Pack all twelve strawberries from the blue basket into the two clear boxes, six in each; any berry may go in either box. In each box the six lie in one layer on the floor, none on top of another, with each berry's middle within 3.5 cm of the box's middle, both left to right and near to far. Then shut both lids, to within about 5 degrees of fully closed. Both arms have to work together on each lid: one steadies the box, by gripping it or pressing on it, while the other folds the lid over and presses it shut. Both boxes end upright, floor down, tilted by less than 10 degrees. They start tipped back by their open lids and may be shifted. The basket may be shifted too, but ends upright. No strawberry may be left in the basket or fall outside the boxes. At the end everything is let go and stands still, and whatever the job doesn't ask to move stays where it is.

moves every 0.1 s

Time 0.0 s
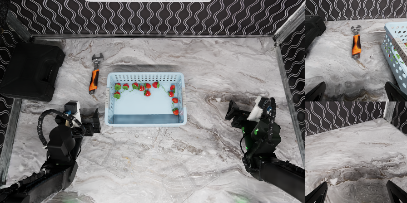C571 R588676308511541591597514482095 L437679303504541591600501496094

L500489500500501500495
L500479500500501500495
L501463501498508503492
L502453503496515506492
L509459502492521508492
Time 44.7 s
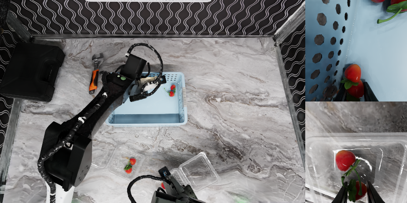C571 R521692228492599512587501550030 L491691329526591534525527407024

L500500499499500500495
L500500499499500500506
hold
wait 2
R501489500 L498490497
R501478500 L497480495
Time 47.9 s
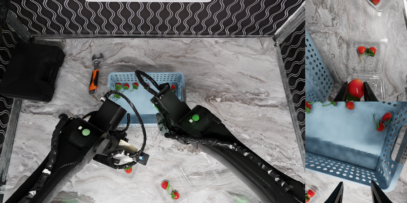C571 R513666291487594530596504529044 L476665262525597492466501406024

R477492549505504508500 L505495468498507497500
R478492547505504508500 L502494482499504497500
R478492548505504508500 L500493492500501497500
R479493547505504507500 L500493494
R485493533503503506500 L499493494
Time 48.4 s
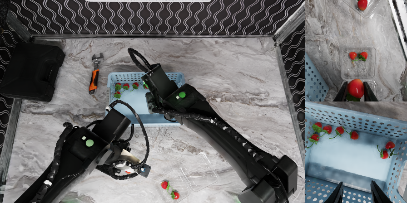C571 R505666309484592536596507525044 L478666255524596489460499408024

R489494528502503505500 L499493494
R491494526501503505500 L499494495
R490494529502504505500 L500496497
R493495522501503504500 L500499498
R496497517500503504500
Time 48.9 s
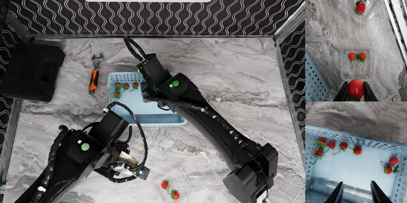C571 R500667319482590540597509524044 L478664254527596489460501408024

R496496515500503504500
R496495516501503504500
R496495516501503504500
R497495514500503504500
R497495514500503504500
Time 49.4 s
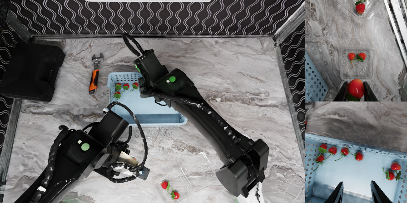C571 R498667323481589541597510523044 L478664254527596489460501408024

R498496513500503504500
R498496512500503503500
R499497510500503503500
R500496508500503503500
R502496505500502503500
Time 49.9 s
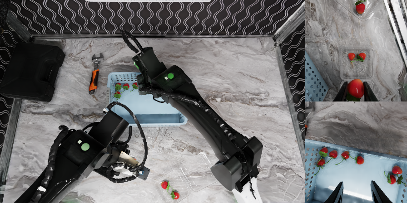C571 R497667325482589541597510522044 L478664254527596489460501408024

R502495505500502503500
R501495506500502503500
R501495506500502503500
R501496505500502503500
R500498503
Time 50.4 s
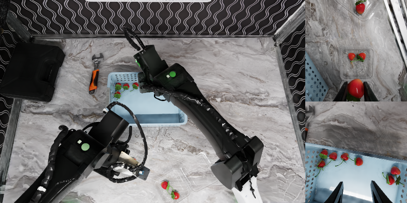C571 R498666327481589541597512520044 L478664254527596489460501408024

hold
R498500500
hold
hold
hold
R498512503 L499514500
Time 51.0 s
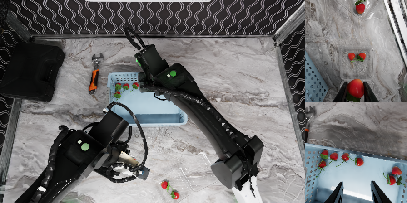C571 R497666327480589541597513520044 L478664254527596489460501408024

R497524506 L498527499
R496536510 L498537499
R496544511 L501539503
R497534510 L504526508504500498500
R497528510 L505525510504500498500
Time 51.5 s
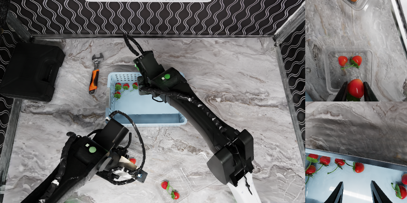C571 R496678328481590539597512519044 L476677251525596487460498409024

R497522511503500501500 L506523510504500498500
R496522510503499501500 L504525508
R498520507 L503519507
R499520506 L503515507
R500517505 L503513507
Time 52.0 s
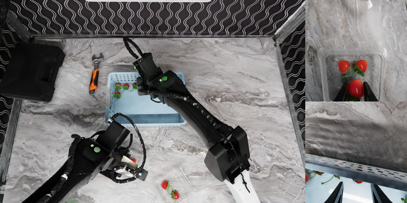C571 R495684331480589540597513519044 L476684252526596488459500409024

R500515505 L502514505
R500516504 L502514504
R500516504 L502512504
R500516503 L501512504
R501515503 L501512504
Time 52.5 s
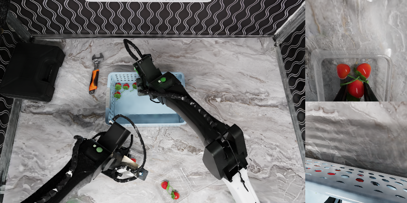C571 R494688332480589541597513519044 L477689252526596489459500409024

R501512503 L501511503
R501510503 L501507503
R502509502 L501504503
R502508501501499499495 L501503503500500500514
R502506501501499500495 L500503502500500500507
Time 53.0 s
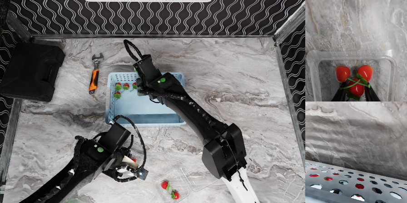C571 R494690332480589541597513519043 L477690253527596489459501409028

R502506500501499499492 L500503502
R502504501501499499492 L500502502
R501500502501499500492
R501500500500500500492
R501500500500500500492
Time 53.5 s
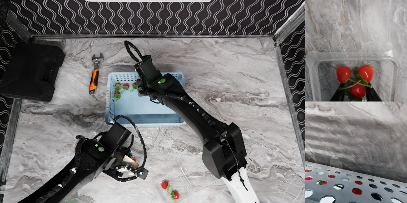C571 R495691333480589541597513520029 L477691253526596489459501409031

R501500499500500500492
R500500498500500500492
R500500498499500500492
R500500497499500499492
R500500497499500499495
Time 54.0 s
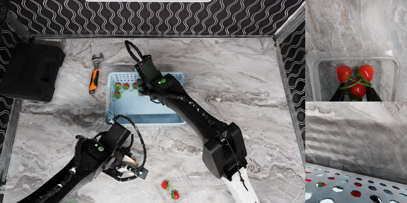C571 R495691333480588542597513520022 L477691253527596489459501409031

R501500497499500499506
R502500498
R502500498
R502490495 L500489500
R503481493 L500479500
R506463490 L501460500
R507445489 L501444501
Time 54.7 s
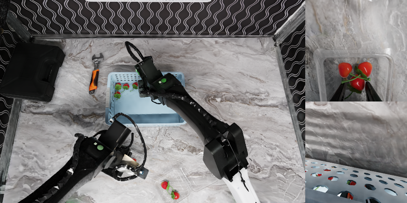C571 R497690330483591538598511519022 L477685254526596489459500409031

R505424489502498501500 L500440500502492499500
R503408490504497502500 L497445495501484500500
R499423495505497503500 L494466491499484502500
R502437486503496501500 L493473495499480502500
R505453475500494499500 L492475501500477501500
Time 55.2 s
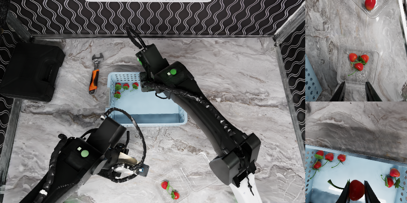C571 R499668328482590539597511521022 L477670254529595495471503404031

R505465465499494498500 L489473511502473500500
R503467460500493499500 L486472520505471499500
R501473457502493500500 L479479530505470499500
R499478460503494502500 L475486535505471500500
R498483464505495502500 L474490538505471500500
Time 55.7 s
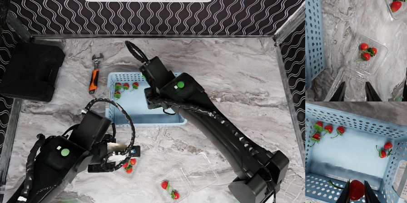C571 R504663310486594531596506527022 L471664260529595505504504400031

R496484468506495503500 L476491540506471499500
R496484470506496504500 L480493542507471499500
R496484470507496504500 L483494543507471499500
R497484470507497504500 L488494545508471499500
R498485469507497504500 L490493547508471499500
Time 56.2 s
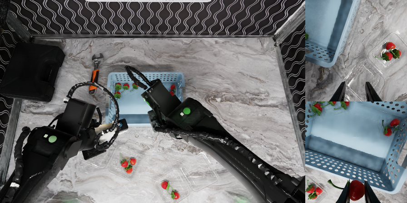C571 R508663291486595527594504534022 L462665274525595518541507409031

R498486469506497503500 L494493549509470499500
R499487469506498503500 L496493550509469499500
R499489469505498503500 L500493550509468498500
R500490468505498503500 L503492552509468498500
R500491468505498503500 L508492553509468498500
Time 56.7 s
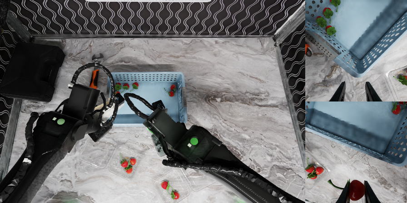C571 R511663274486596525592503540022 L460666290517594529570510429031

R500492468505498503500 L512492553509468499500
R500492467504499503500 L517492551510468499500
R501493467504499502500 L520492550510468499500
R501494467504499502500 L520492549510467498500
R503496465503499501500 L519492549509467498500
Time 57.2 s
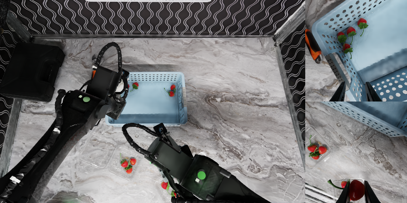C571 R513663257486596524589502546022 L468667307506592538590512457031

R505497464503499501500 L518493547509466499500
R506498464502500501500 L517494544508467499500
R504497478 L510495528506475500500
R503497481502501501500 L507495523505477501500
R503497483 L505495520504478501500
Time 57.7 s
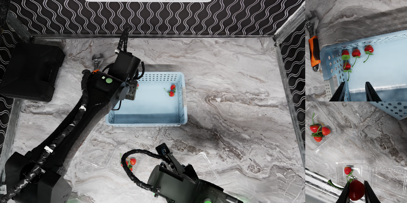C571 R515664244486596523587501549022 L474667322495590542599511487031

R504498479502500500500 L508494524505479501500
R503496485 L506496515504484502500
R502496490503502501500 L501497505503489503500
R502497491503502501500 L498496501503493503500
R502497491503501501500 L499494502503496502500
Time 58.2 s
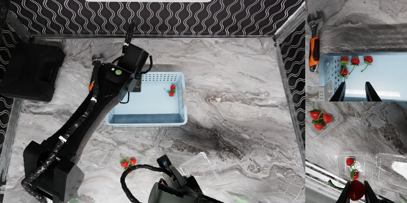C571 R517665237487597522586500550022 L476668326490590542599511501031

R501496492503501502500 L500494503503497502500
R501496494503501502500 L500494503504497502500
R500496494503501502500 L501494503503498502500
R500496494502501502500 L501496502502499502500
R500497495 L501497502
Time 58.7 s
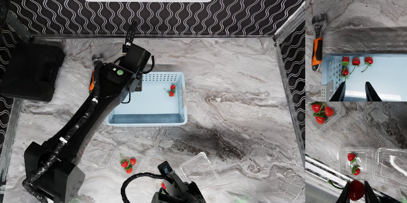C571 R518665234487597522586500551022 L476666327487589545599513504031

R500497498503501501500
R499496499503501501500 L499503500
R499496501503501502500 L499503500
R498496502503501502500
R498496503503501502500
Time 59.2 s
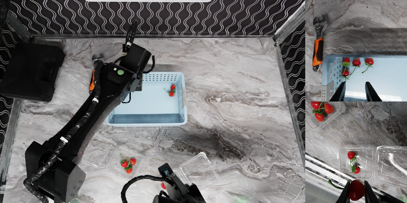C571 R518665233488597522586500551022 L476666327486588545599513504031

R498495503503501502500
R498496502502501502500
R498497502
R498498501
R498499501
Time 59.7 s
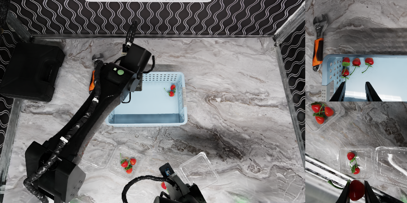C571 R518664233487596523586499550022 L476666327486588545599513504031

R497499501
R497499501
R498499500
R498499500
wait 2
R498513501 L499512502500500499505
R497526501 L497524504500500499505
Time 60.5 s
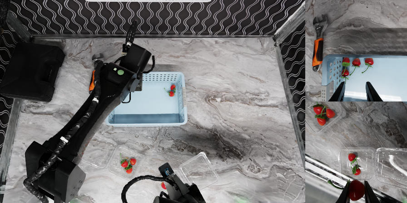C571 R518664233486596524586500550022 L476666327486588545599513504033

R498540500 L496537506
R498546501 L495542508
R496532502 L496530510
R494528502 L497526511
R493525502 L499522511503500498500
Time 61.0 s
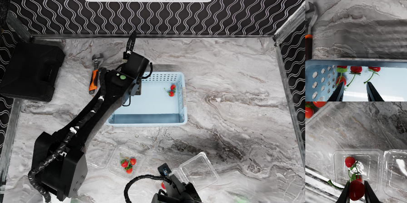C571 R518678233486596524586500550022 L475680328486589543599514503035

R497529501 L499523510503500498500
R499523501 L498520507
R499519501 L497518507
R498517501 L497515507
R501519501 L497515506
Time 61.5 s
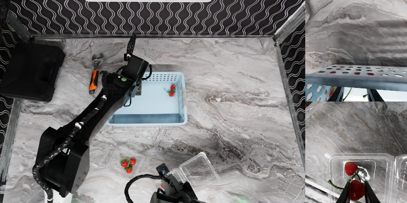C571 R517685233485596524586501551022 L475686330487588545599513503035

R503518500 L497516504
R502516500 L497515503
R502515500 L497514503
R503516500 L496514503
R504515500 L496513502
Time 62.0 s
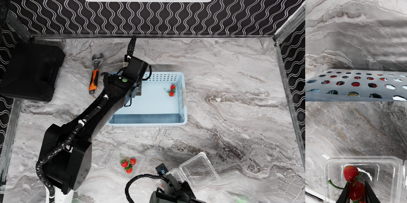C571 R516689233484596524586501551022 L475689331487588545599513503035

R504512500 L496511501
R504509500 L496508500
R505508500500500498514 L497506500499500500495
R506508499499500498506 L497506500499500500495
R506508499 L497506500499500500492
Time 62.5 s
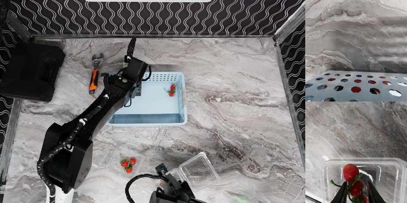C571 R516690233484596524586502551030 L475691332487588545599513503030

R506507499 L497505500500500500492
R505505500 L498503500500500500492
R504504500 L498502499500500500492
R502502500 L498502498499500500495
L498502497499500500495
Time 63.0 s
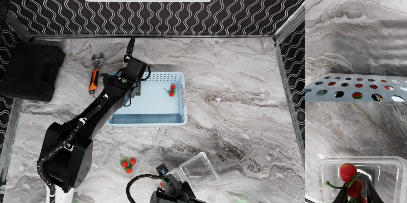C571 R517691233485596524586501551029 L474691333488588546599512503025

L498502497498500500506
L498502496
L498502496
L498502496
L498502496
L498502496
L498502496
R500490499 L498501497
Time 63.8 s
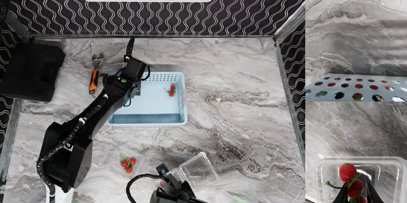C571 R517691233485596524586501551029 L474691333488588546599512503025

R500480499 L499501497
R500465500501500500510 L499494496
R497451501501500501510 L500486494
R496449501501500502506 L500482493
R499443501503495503500 L502465491
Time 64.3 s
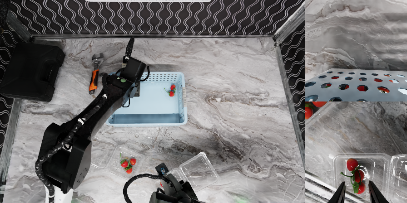C571 R516679234484596524586502551038 L473691330486590542599514503025

R504439500505490504500 L505448492
R501447507506488505500 L509435494504501498500
R496459515506488506500 L514422501508502496500
R494473520505489504500 L516418504510503495500
R494483513503491502500 L516435505509503495500
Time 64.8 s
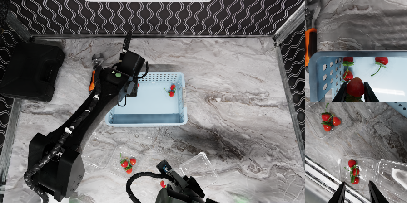C571 R516665238477594527580503559038 L471679325485592537599516502025

R487484518504490505500 L511442498507505496500
R481485526504490506500 L506445491505507496500
R482487525504492506500 L506450494506506496500
R476487529505490508500 L501452490508506495500
R472486531506488510500 L495459486508507495500
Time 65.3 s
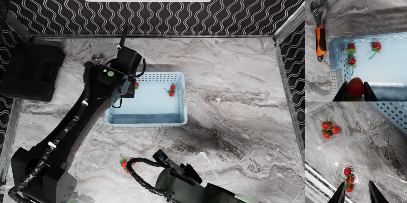C571 R514665245474593526575503566038 L471667319488593535599514496025

R469486538506487511500 L487469480507507495500
R467485543507487512500 L484471483508506495500
R465484543508486513500 L483474487510506494500
R464483542509485513500 L485475489510507494500
R464483542509485513500 L486476490511507494500
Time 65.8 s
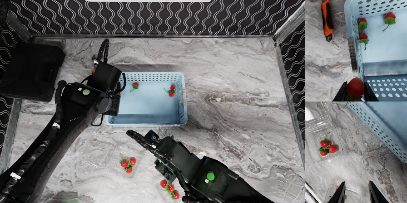C571 R508666260465590525567505574038 L460665303491595529599512489025

R464482543509485513500 L486476491511507494500
R465482544509485513500 L486477489511507494500
R465482543509485513500 L487478488510508494500
R466483543509485512500 L490479486510509495500
R466483542509485512500 L494481484510509495500
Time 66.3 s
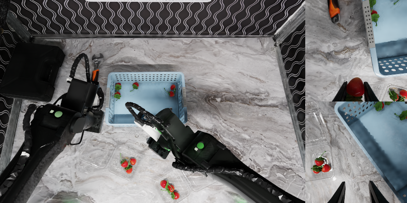C571 R498666278453585524554507584038 L449664288496596527598509482025

R467484542509485512500 L502483482509510495500
R468484542509485512500 L508484480508510495500
R468484541509485512500 L517485481508509495500
R468484541509485512500 L525487480507509495500
R468485540508485512500 L534488482506509495500
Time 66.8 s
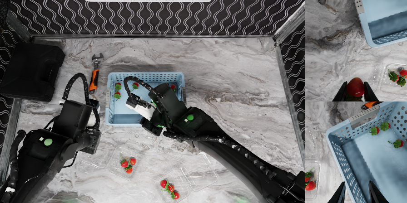C571 R490667294443579521541506591038 L451665274502597525596506471025

R469486540508485512500 L538489485506507495500
R470486540508486512500 L541490488506505495500
R472487538508486511500 L542490489506503495500
R478487525506489509500 L531488497507501495500
R480488520505489508500 L528488499507499495500
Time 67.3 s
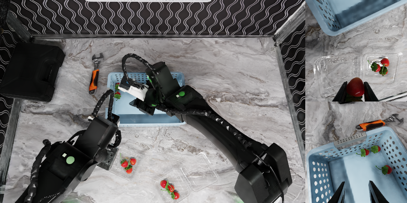C571 R482667309433572519529503596038 L463666265506597522592503462025

R482489517503490507500 L526488500507499495500
R481490520503490507500 L528488499507500495500
R487493513502492505500 L524488503507500495500
R489494509501493504500 L520489505507499496500
R490494506501494504500 L519489506507499496500
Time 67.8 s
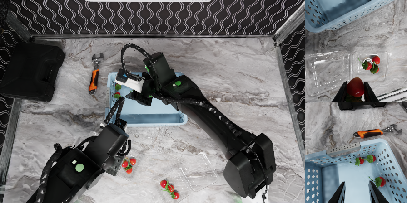C571 R479667315429569516522501598038 L469666261507598521592501460025

R488492508501494505500 L520489505507500496500
R490493508501495505500 L519490506507499496500
R491493508501495504500 L519490507507499496500
R491494507501495504500 L518490508507499496500
R491494506501495504500 L518490508507500496500
